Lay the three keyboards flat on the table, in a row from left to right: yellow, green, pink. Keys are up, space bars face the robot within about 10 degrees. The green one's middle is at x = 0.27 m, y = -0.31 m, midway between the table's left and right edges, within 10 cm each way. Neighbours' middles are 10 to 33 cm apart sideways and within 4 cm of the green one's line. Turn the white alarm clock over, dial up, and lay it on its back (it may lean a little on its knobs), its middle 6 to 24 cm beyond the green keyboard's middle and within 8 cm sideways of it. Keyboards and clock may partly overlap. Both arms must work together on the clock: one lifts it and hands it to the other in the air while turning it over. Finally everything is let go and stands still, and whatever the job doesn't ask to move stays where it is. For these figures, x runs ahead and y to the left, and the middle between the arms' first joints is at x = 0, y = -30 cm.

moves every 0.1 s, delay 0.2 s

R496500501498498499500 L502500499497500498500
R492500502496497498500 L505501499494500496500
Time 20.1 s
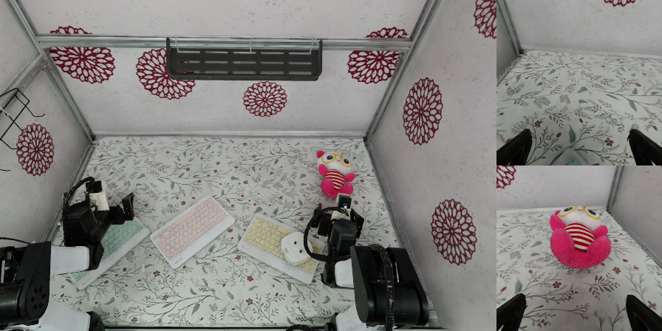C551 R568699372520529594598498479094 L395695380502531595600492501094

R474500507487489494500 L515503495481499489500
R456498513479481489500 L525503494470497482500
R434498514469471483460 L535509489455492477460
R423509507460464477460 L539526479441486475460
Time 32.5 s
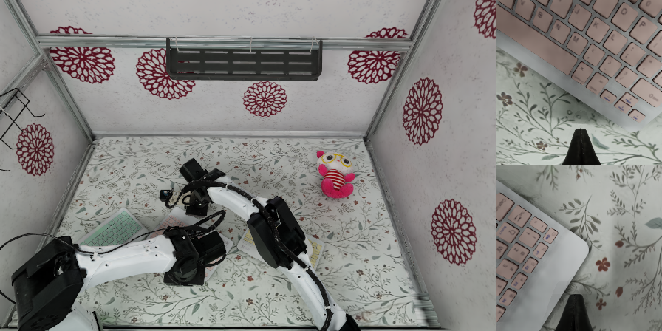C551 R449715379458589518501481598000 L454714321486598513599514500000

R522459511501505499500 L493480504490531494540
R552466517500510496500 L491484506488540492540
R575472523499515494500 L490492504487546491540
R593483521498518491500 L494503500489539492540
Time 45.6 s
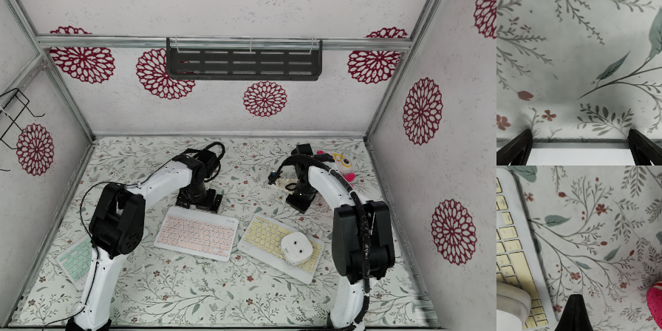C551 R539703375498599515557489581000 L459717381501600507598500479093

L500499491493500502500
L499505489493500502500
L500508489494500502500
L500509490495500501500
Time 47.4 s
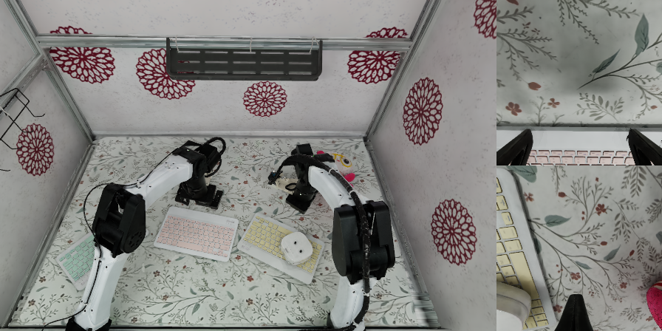C551 R539703375498599515557489581000 L459713381500600504598501479093

R495480472496551506540 L498452496503496491500
R495480465494562507540 L495450493505492484500
R493488460493569507540 L493445491509485468500
R494495459492573507540 L493436498515479454500
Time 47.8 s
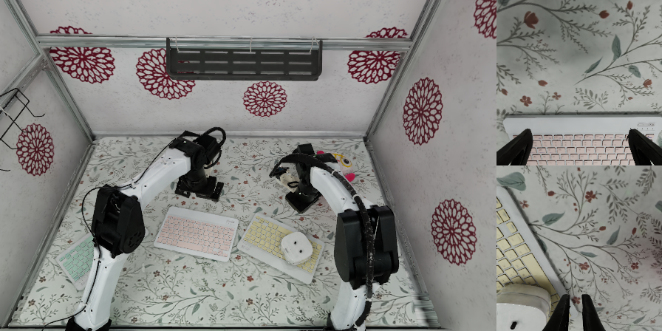C551 R539699371498599514581494558026 L460703382504600507598497480093

R496499459492575506540 L497431505518475441500
R496499461493576505529 L506428513520475434500
R497498463494577504512 L513430516519479429500
R497498463495577503505 L515431515518483427500
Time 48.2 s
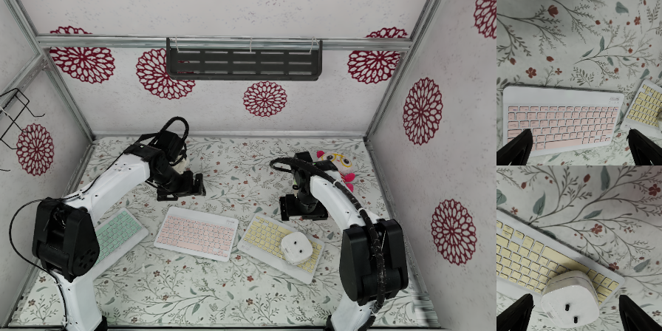C551 R537697360499600508600502494084 L453689376538590520592461500093

R498502466495571502500 L513439514517488427500
R498506469495565501500 L510443512517492428500
R499510478496548501500 L508448509517496438500
R499513486497533500500 L504451504517498445500
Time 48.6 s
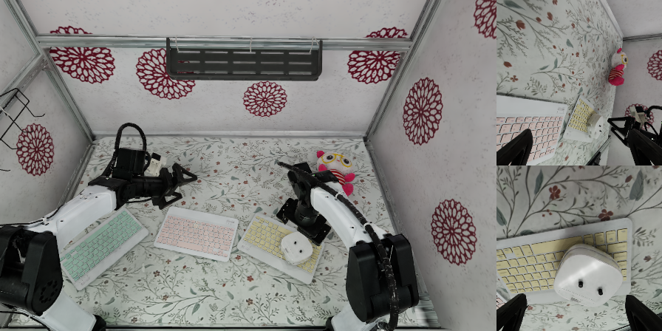C551 R536697350499600504578504437092 L453680378572557540557419513093

R498509494499519500500 L501458500515500457500
R497505499501510500500 L499465497512501468500
R497502500501505500500 L498468494511502479500
R498501499 L498468494511502487500
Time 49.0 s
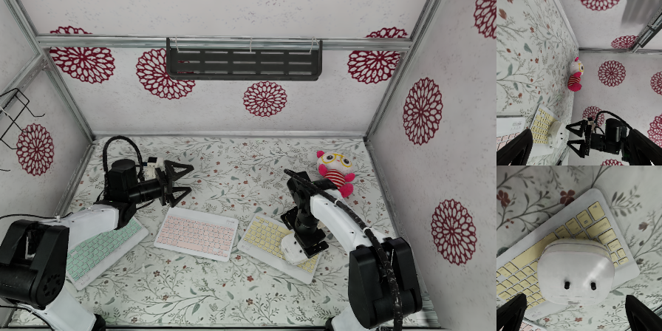C551 R537701345499600500546500411092 L456675382585519549515402511093

R498500498 L498474495510502493500
R498500498 L498484495507502496500
R498500498 L497490495505501497500
R499500498 L497493496504501498500
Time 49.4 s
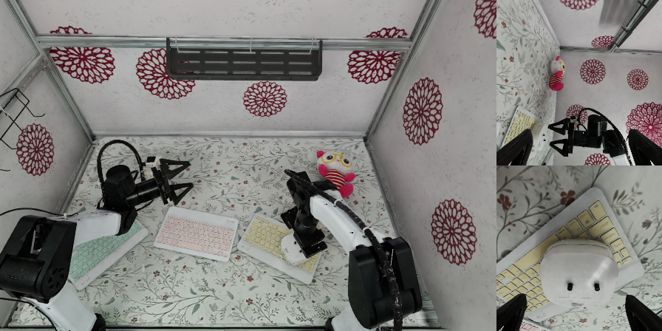C551 R537702345499600501544501410092 L456669382587505549503400505093

L497494496504500498500
L499495497503500499500
L500496498
L500497499
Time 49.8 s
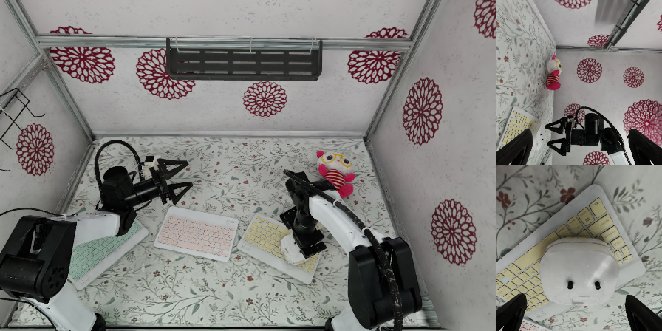C551 R536702345499600501543501410092 L455668381587502549501400503093

hold
hold
hold
R503501498
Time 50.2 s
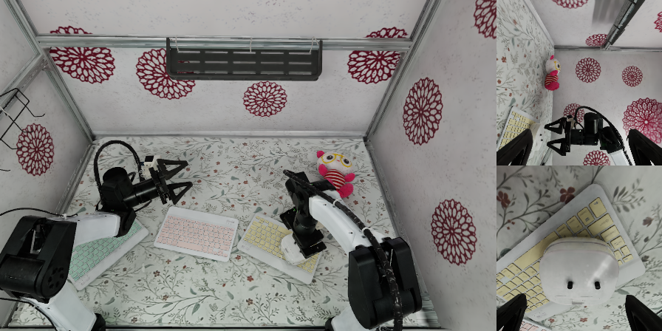C551 R536702345499600501543501410092 L455667381587501549500400501093

R506503497500501498500
R505503498
R504502500
R503500503
R503500503
R502500503
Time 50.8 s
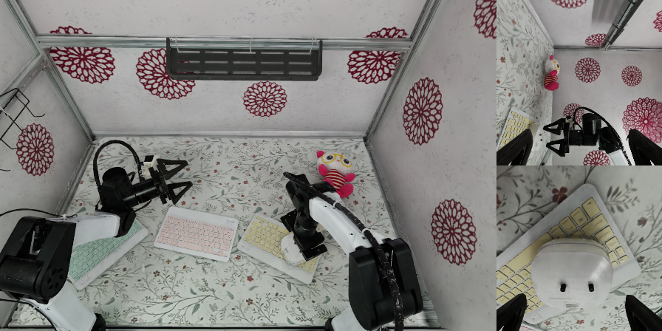C551 R537703344500600500543500410092 L455667380587500549500400501093

R502500503
R502500503
R501499503
R500499502
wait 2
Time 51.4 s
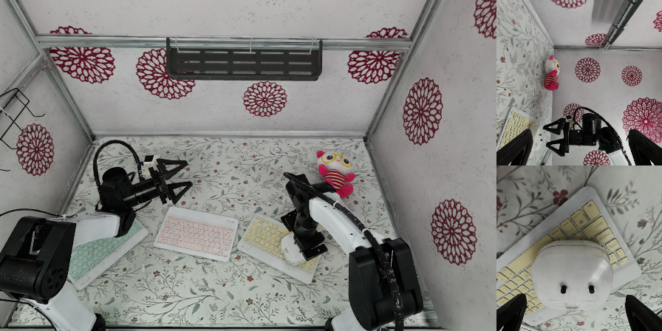C551 R537703344501600501543500410092 L455667380587501549500400501093

R500501502
R500502502
R500507503500500501500
R500511503
R501516501
R500519501
R500520501
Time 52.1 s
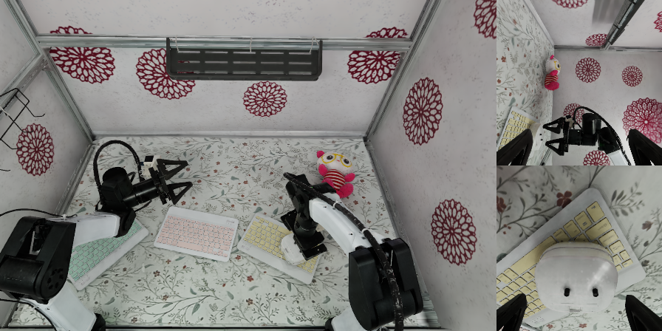C551 R537704345500600502543502410092 L455667380587501549500400501093

R500521502
R500518501
R500515501
R500511501
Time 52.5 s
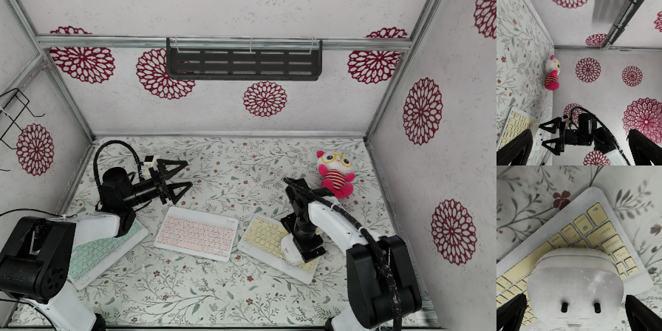C551 R537708345500600503543502410092 L455667380587501549500400501093

R500509500
R500508499
R501508498
R501508498
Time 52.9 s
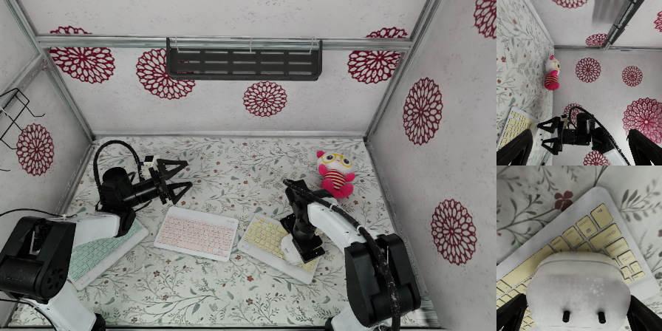C551 R537709346500600504543503410092 L455667380587501549500400501093

R501506498
R500503498
R499501499
R499501499
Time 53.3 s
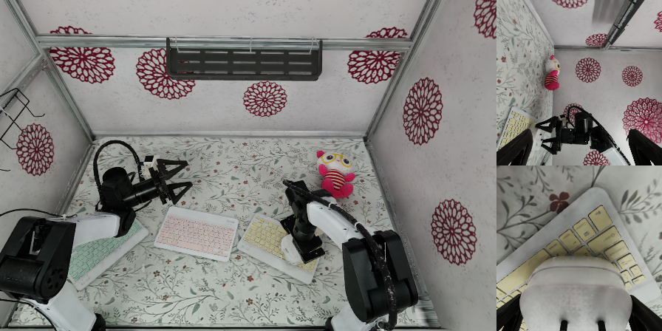C551 R537711345501600501542501409092 L455667380587501549500400501093

R499500499
hold
R499500499500500501460
R499500499500500501460
R500500499500500500460
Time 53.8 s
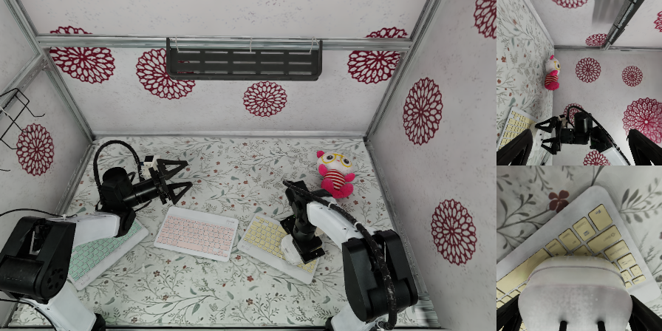C551 R537711345500600501543501410089 L455667380587501549500400501093

R500500499500500500460
R500500499500500500460
hold
hold
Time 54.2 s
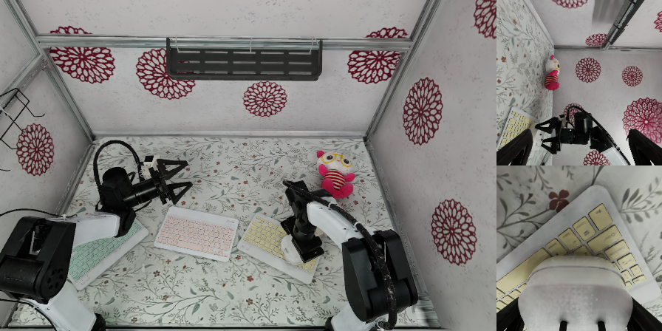C551 R537711345500600501543501410086 L455667380587501549500400501093

R500496499 L503500499500501500500
R500492499 L506500497500502500500
R499479499500499501490 L518500491500505500500
R499466500501498501490 L529500485500509500500
R493453504505490505490 L540500478500512500500
R488445511510482509490 L541500475500512500500
R481444514515470515490 L531500481500510500500
R476446516518461518490 L520500487500506500500
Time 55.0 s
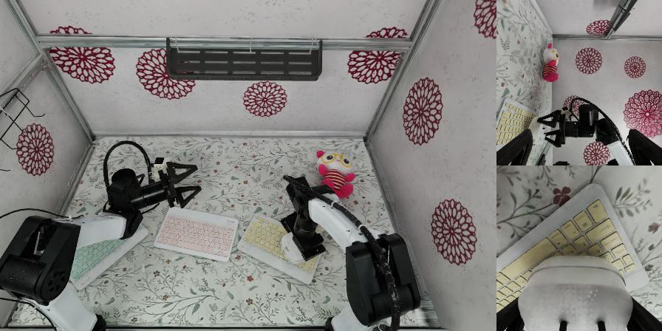C551 R536705345498600501547502412086 L464667375591501541501400501093

R471446517522454519490 L509500494500503500500
R466444519526451520490 L504500498
R463442520531450520490
R461440521534450521490
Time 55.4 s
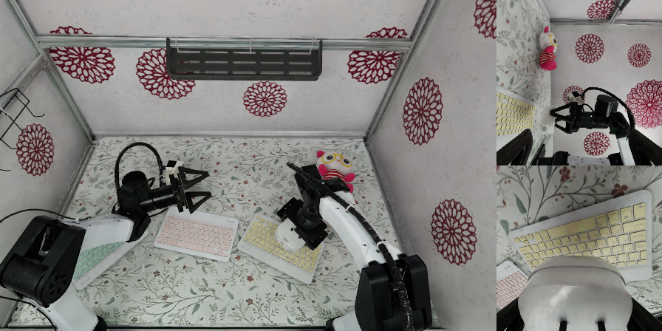C551 R531691349480597512571523434086 L471667371594501535501400501093

R459439520538451521490
R457437522541452521490
R456444521545454521490
R455451521548456522490
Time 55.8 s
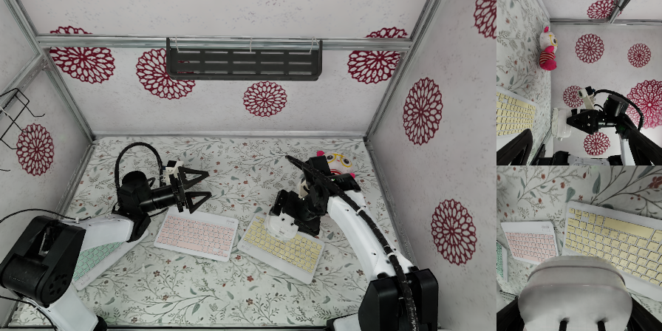C551 R522680352455587519585548479086 L471667371594501535501400501093

R455460519551459522490
R455468516551461523490
R453469516554464523490
R452465517557466524490
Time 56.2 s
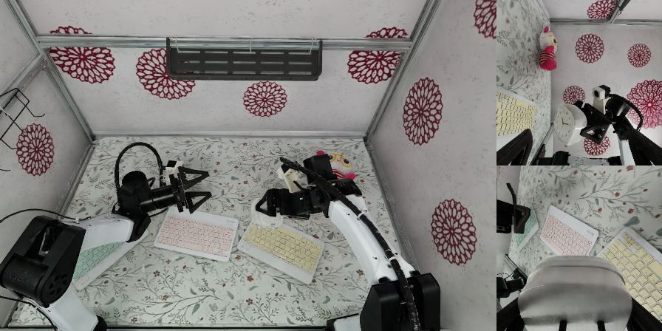C551 R511674355432569524573561530086 L471667371594501535501400501093

R450462515560468525490
R450460514561471526490
R451461512560475526490
R453460509560478526490
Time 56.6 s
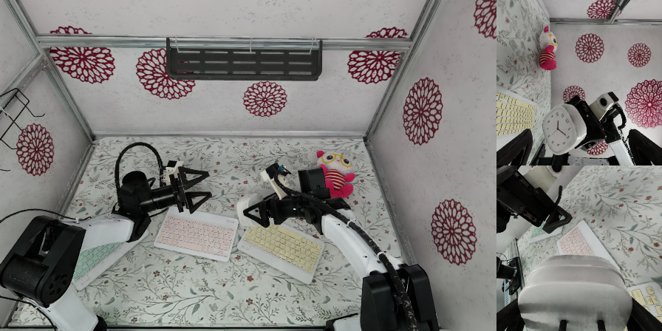C551 R502675357416548525551554567086 L471667371594501534501400501093

R461457506554483524490
R468455503548487522490
R478457500537491517490
R487460498527494513490
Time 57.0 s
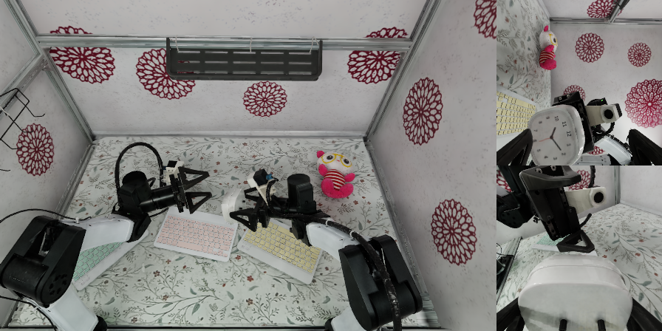C551 R489676361404519522526524594086 L471667371594501534501400501093

R493464498519496509490
R495473497512497507490
R495481497508497505490
R495484498506498504490
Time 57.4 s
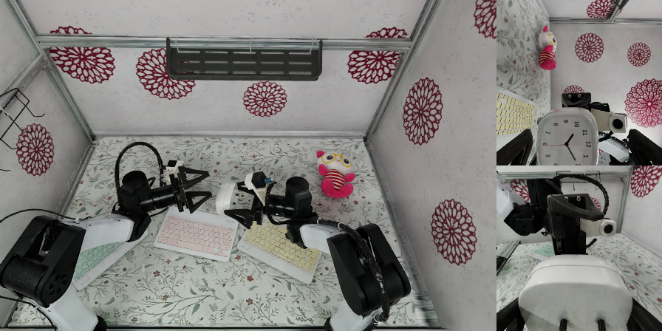C551 R486670361402506520520506598086 L471667371594501534501400501093

R496488498504498503490
R497491500503499502490
R498493501
R499495502
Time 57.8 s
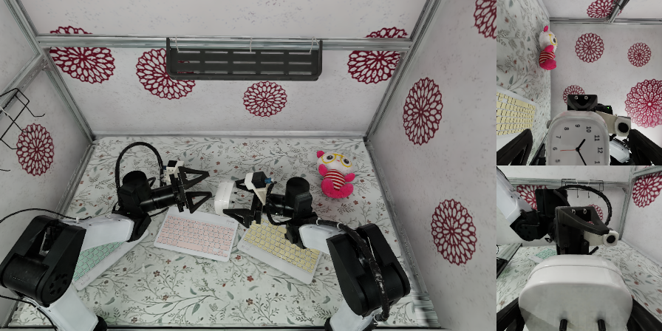C551 R485667360402501518518501598086 L471667371594501534501400501093

R499497502
R500497502
R500499502
hold
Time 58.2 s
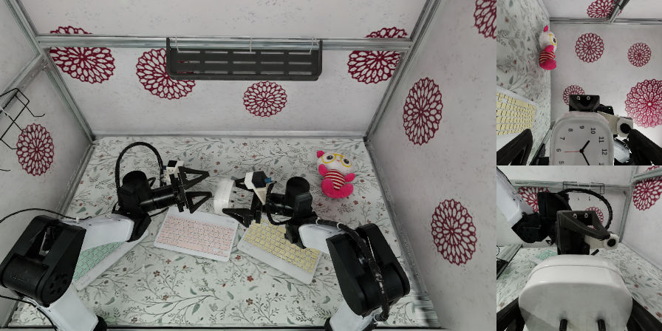C551 R484665360402500517517500598086 L471667371594501534501400501093

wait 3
L502499502500498500500
L504498503500496500500
L510497505500493500500
L514497507500490500500
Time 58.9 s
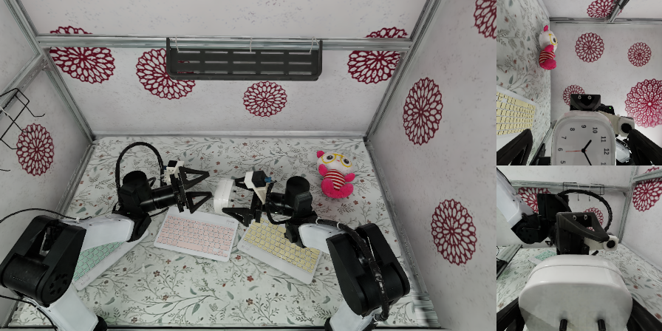C551 R484665361402500517517500598086 L471667371594501534501400501093

L517497504500491500500
L517497501500492500500
L513497495500499500500
L509497489500504500500
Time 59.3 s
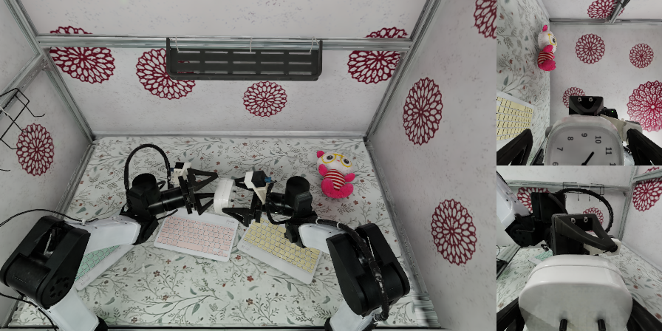C551 R484665361402500517517500598086 L477667370593501536501400501093

L506497484500509500500
L506497479500513500500
L506497479501514499500
L505497481501512499500
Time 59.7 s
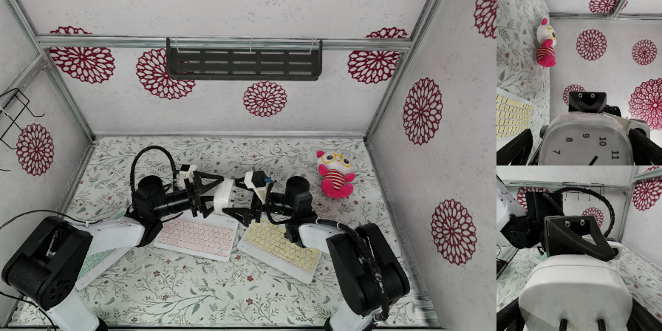C551 R484665361402500517517500598086 L481667368594502535502400501093

L503497487501508499500
L501497492501505500500
L500497495
L499497497
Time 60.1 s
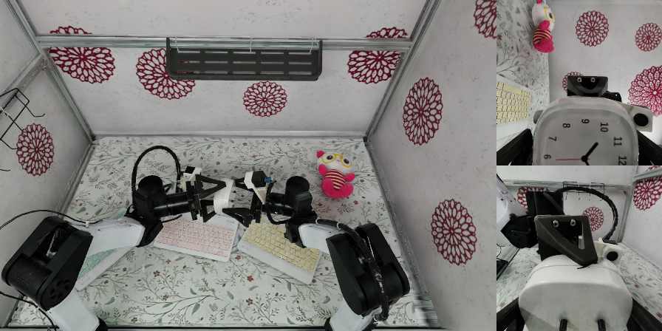C551 R484665360401501517517501599086 L483667362597502523501400502093

L499497498
L499497499
L499497499
L499497500
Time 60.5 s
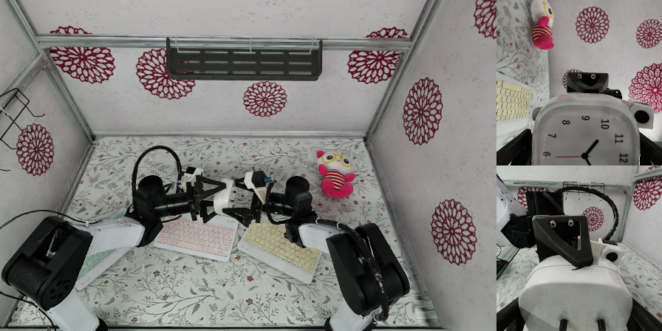C551 R484665360401501517517501599086 L483667362598502522501400501093

L499497500
L499497500
L499497499
L499497499
L499497499
L500498500
hold
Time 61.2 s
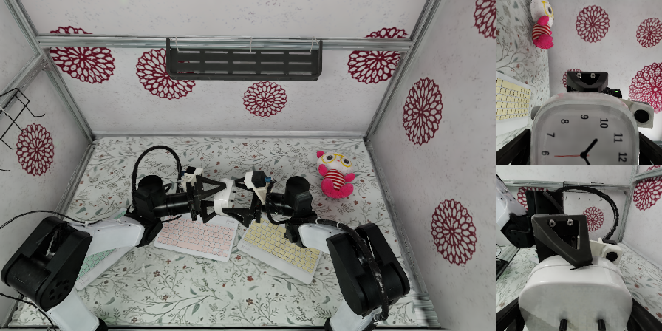C551 R484665360401501517517501599086 L483667361598502521502400501093

hold
hold
L500500500500500499460
L500500500500500499460
L500500500500500499460
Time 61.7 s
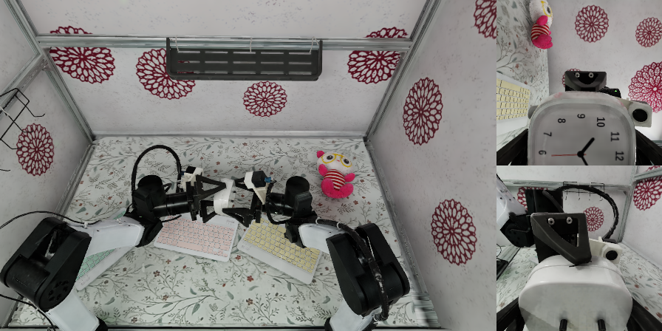C551 R484665360401501517517501599086 L483667361598502521501400501090

L500500500500500499460
L500500500500500500460
hold
hold
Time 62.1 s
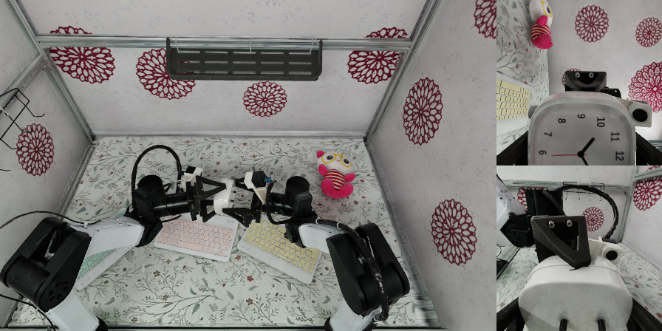C551 R484665360401500517517500599086 L483667361598502521501400501086

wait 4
R500499500500500500514
R500499500500500500508
R500499500500500500507
hold
R500503499
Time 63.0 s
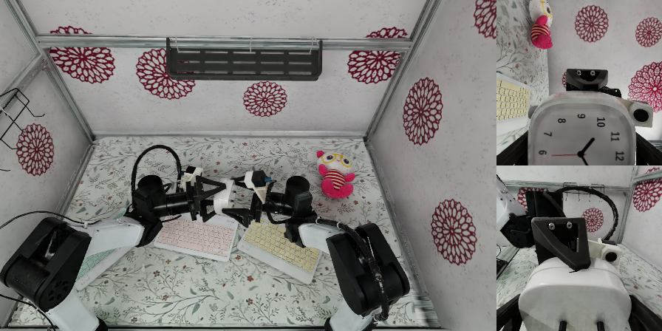C551 R484665361401500517517499599092 L483667361598502521501400501086

R500503499
R500503499
R500503499
R504503499
R508503498
R515503496
R522502495
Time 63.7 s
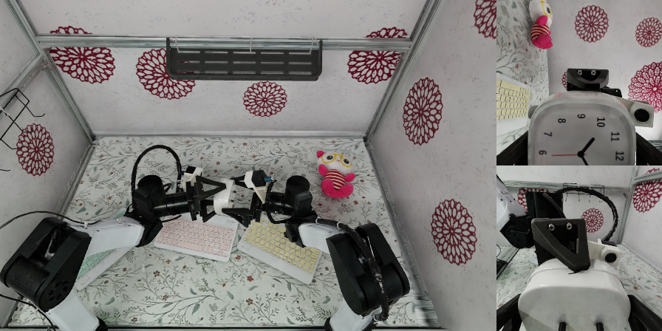C551 R484665361401500517517499599092 L483667361598502521501400501086

R526502492
R527500492
R523501491
R519502490
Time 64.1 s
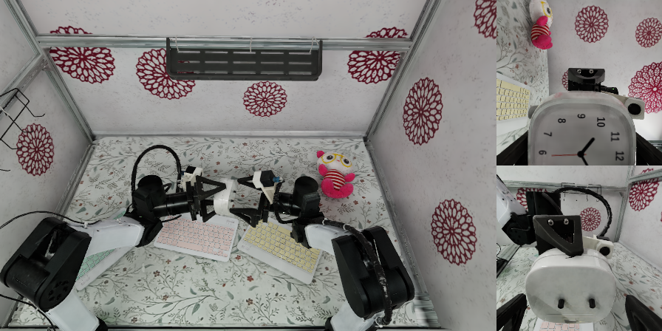C551 R490665361402500519519500598092 L483667361598502521501400501086

R514502491499499498500 L500501502501499502490
R511502493498500497500 L500501503502499504490
R522502497494508492500 L498504508508497515490
R534505501490515487500 L497505513514496525490
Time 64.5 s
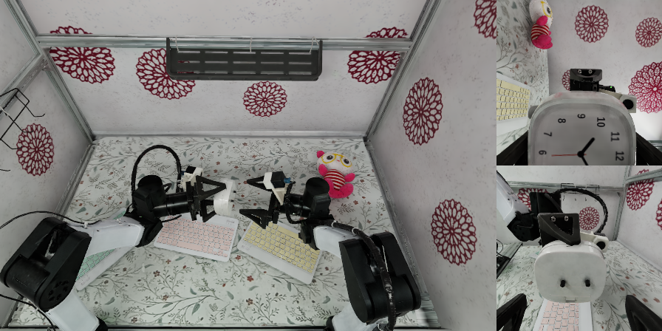C551 R496664360402501519519500598092 L483667361598502521502400501086

R549507504485524483500 L490511513521496537490
R557512506481530479500 L483523510524497546490
R560519504477535479500 L480545511521499554490
R562526500474537479500 L480561513518501559490
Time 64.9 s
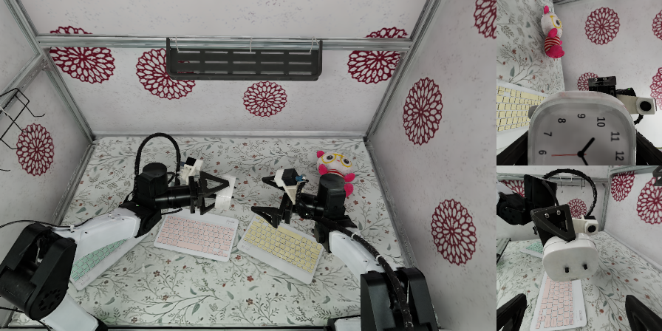C551 R507661360407511535535501594092 L483666365595518526522404485086

R562534494473540481500 L490566526516506562490
R563536492474542482500 L497570538513509564490
R563537488476545484500 L502570551510511565490
R564535487478547485500 L500567555508513565490
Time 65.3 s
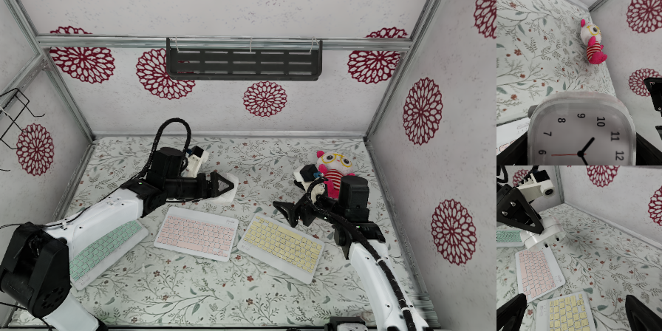C551 R523662361426532559564507576092 L481672371580549534559426467086

R562536484481548487500 L492562544504513559490
R561538482482549489500 L483559531500513553490
R549540483485541492500 L474557508496509541490
R539536486489533494500 L473553495494506530490
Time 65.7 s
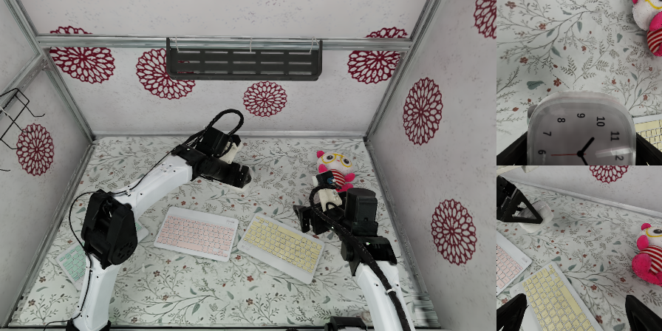C551 R542669357468555577593504536092 L491690396545581537583477450086

R526530491493522496500 L475543486493503520490
R517523495497514498500 L483533489495502513490
R509514498499508499500 L488526491496501509490
R505507500501504500500 L491521492496501508490
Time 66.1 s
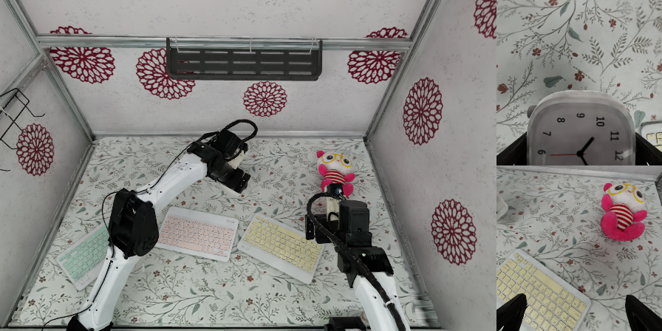C551 R552679353494565576600500508092 L487701398527590534583496445086

R502502502502503501500 L493515494497501506490
R501501502502502501500 L494512495498501505490
R501501502 L495512495497500505490
R501501502 L494512495497500505490
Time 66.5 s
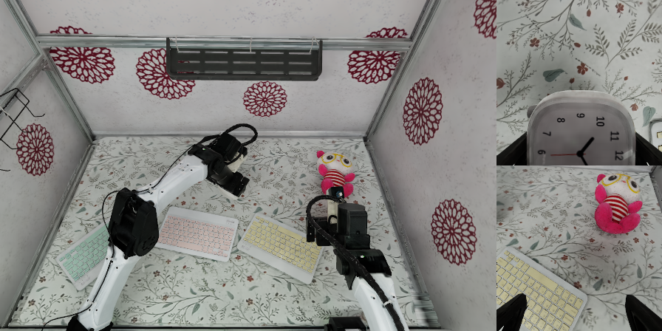C551 R553681352497566575600499504092 L485704397524591532583498444086

R501501502 L495512494497500505490
R500502501 L496510495497500504490
L497506495498500503490
L498503497
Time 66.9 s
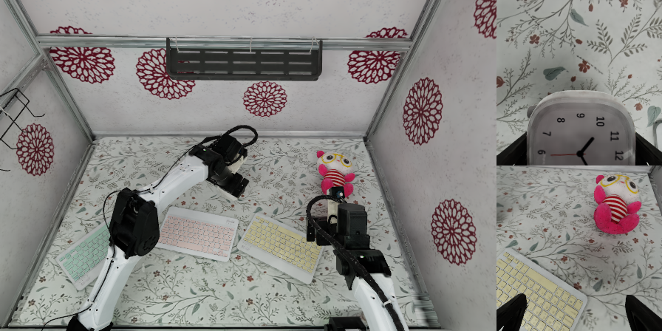C551 R553682353498565576600499504092 L485705397523592532583499444086

hold
hold
hold
hold
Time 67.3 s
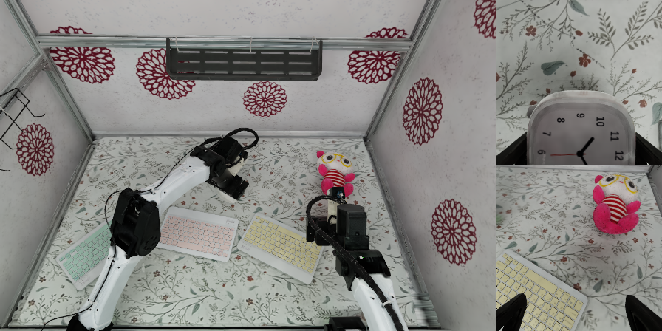C551 R553682353498565576600500503092 L484707396520593530583500444086

hold
L500501500
L500503501
L500508501
L500512501
L500512501
L501510503
L503507504
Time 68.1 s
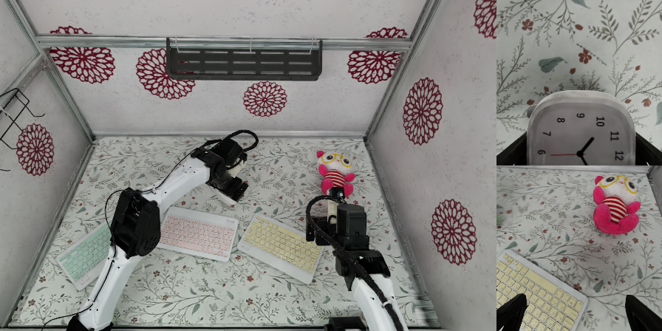C551 R553682353498564576600500503092 L483710395519594529583500444086

L503506505502500498490
L502507504
L502507504
L502508503
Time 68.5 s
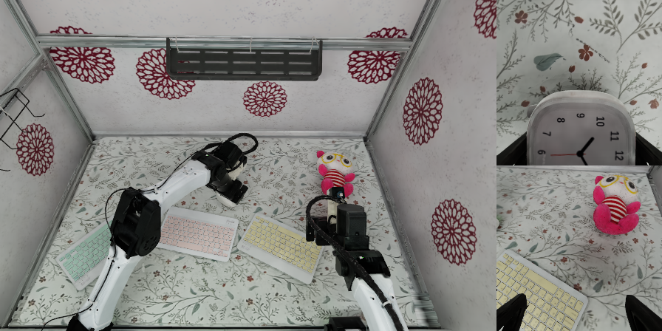C551 R553682353498564576600500503092 L483712395519594529583500444086

L501507502
L500507501
L499507500
L499507500
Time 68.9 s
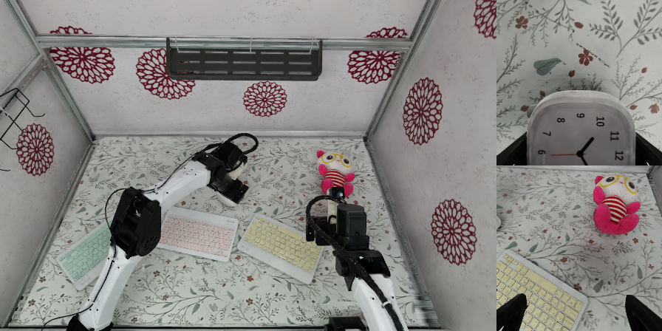C551 R553682353498564576600500503092 L484712396520593530583500444086

L499507499
L499507499
L498507498
L498507498
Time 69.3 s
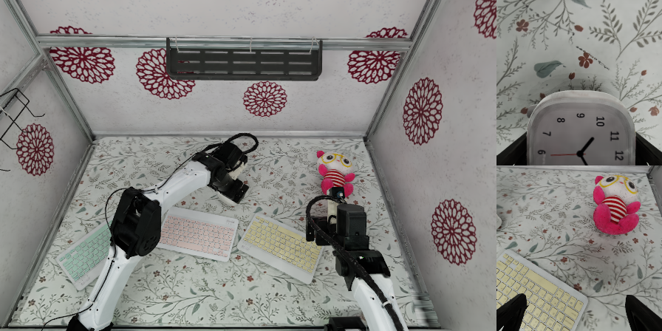C551 R553682353498564576600500503092 L484712396521593531583500444086

L498507498
L497507497
L497507497
L498507497498500501514
L498507496498500501508
L497506496498500501508
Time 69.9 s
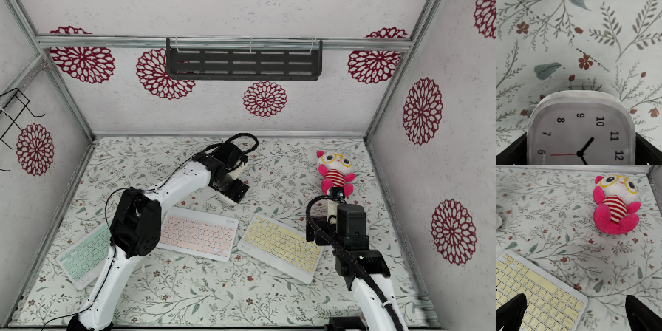C551 R553682353498565576600500503092 L485712397521592532583500444086

L498503499
L500498501
L501497502
L501497501
